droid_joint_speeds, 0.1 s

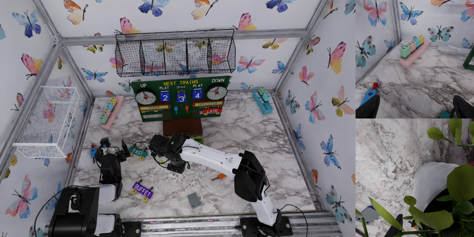R joints 59 122 108 -74 13 -11, 246 34 114, 20 -8 -98, 92 -33 22, 31. L joints -2 82 11 55 -17 -5, 345 344 120, 93 26 -25, 27 -96 2, 94. Camera -89 36 945, 57 0 -82, -3 -100 -2

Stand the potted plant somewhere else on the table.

[0.01, 0.01, 0.02, -0.01, 0.00, 0.00, 0.68, 0.00, 0.00, 0.00, 0.00, 0.00, 0.00, 0.00]
